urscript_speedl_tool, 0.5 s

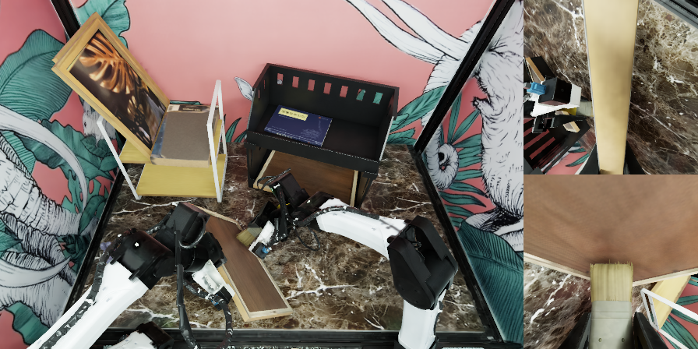R -9 778 433, -62 77 14, -68 -62 38, 37. L -95 686 296, 44 85 29, -73 53 -43, 14. Camera 880, 0 77 63, 100 0 0

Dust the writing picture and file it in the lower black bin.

speedl(in_tool([0.087, -0.105, -0.057, 0.01, -0.01, -0.02]), a=5) # right
rq_move(255) # right
speedl(in_tool([0.000, 0.000, 0.000, 0.00, 0.00, 0.00]), a=5) # left
rq_move(255) # left
